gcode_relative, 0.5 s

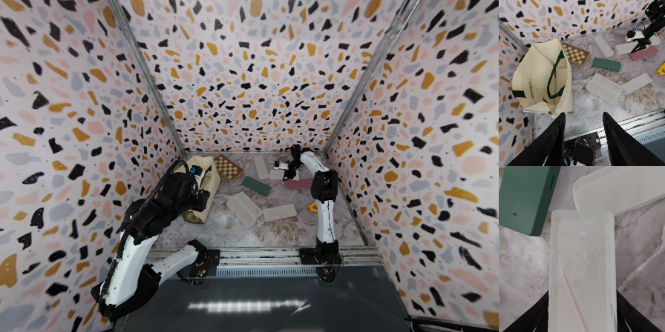R 472 -188 60, 4 35 -94, 98 -17 -3, 69. L 164 241 364, 69 -17 -70, -25 -97 -1, 49. Camera -131 66 885, 64 -2 -77, -1 -100 1

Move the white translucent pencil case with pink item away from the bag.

T1 G91 G1 X40.7 Y-52.1 Z25.9 A4.7 B-2.8 C-28.2 S65.7
T2 G91 G1 X0.0 Y0.0 Z0.0 A0.0 B0.0 C0.0 S49.7
